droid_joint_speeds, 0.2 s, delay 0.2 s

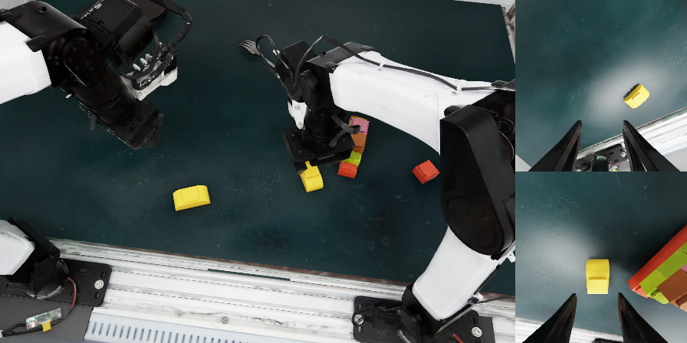R joints 37 102 70 -59 0 13, 249 -117 52, -1 -1 -100, 40 -92 1, 51. L joints -30 78 64 -65 0 0, 230 175 134, 16 -9 -98, -49 -87 0, 54. Camera -106 -56 700, 45 5 -89, 12 -99 1

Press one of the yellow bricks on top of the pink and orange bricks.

[-0.02, 0.00, -0.02, 0.04, -0.03, -0.02, 0.45, 0.00, 0.00, 0.00, 0.00, 0.00, 0.00, 0.43]
